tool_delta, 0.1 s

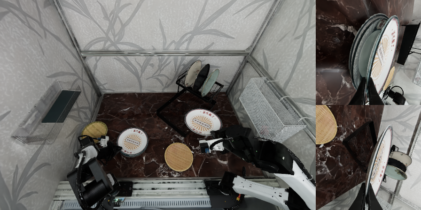R 256 565 296, -27 62 74, -20 -78 59, 5. L -237 822 326, 58 66 48, 52 -75 40, 5. Camera 883, 0 77 64, 100 0 0

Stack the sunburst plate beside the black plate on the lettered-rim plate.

R500500500500500500495 L500500500500500500495
